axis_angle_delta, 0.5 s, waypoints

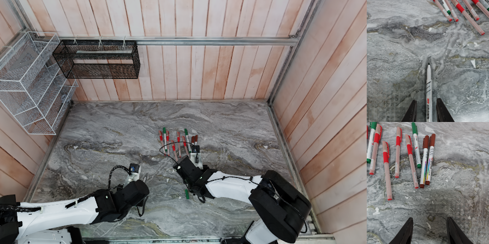R 291 -123 58, 69 -5 -72, -3 -100 4, 44. L 214 113 60, 68 -11 -72, -18 -98 -2, 26. Camera -129 -61 878, 64 -1 -77, -2 -100 0

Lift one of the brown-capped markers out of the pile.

right position: 6.8 -0.5 0.7; rotation: 0.43 0.03 -0.90 3.7; gripper: 4.6
left position: 0.0 0.0 0.0; rotation: 0.71 0.40 0.58 0.1; gripper: 2.6
